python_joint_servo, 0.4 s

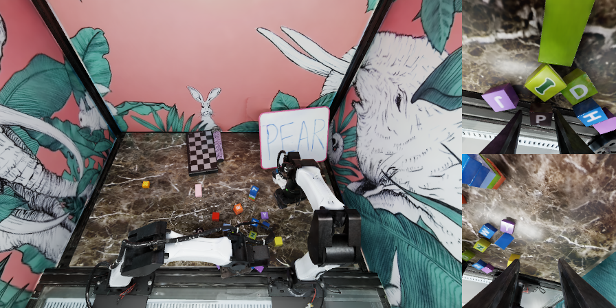R joints 2 91 68 -69 0 -22, 269 -294 105, -1 0 -100, 40 -92 -1, 59. L joints -83 122 88 -57 -1 -97, 46 -82 20, 0 3 -100, 22 -97 -3, 48. Camera -111 -73 895, 62 1 -78, 1 -100 0
right.servo_j([0.035, 1.583, 1.193, -1.203, 0.002, -0.378])
right.gripper.move(0.059)
left.servo_j([-1.443, 2.124, 1.536, -1.001, -0.016, -1.689])
left.gripper.move(0.048)

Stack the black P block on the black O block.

right.gripper.move(0.060)
left.servo_j([-1.447, 2.120, 1.539, -0.985, -0.013, -1.689])
left.gripper.move(0.020)
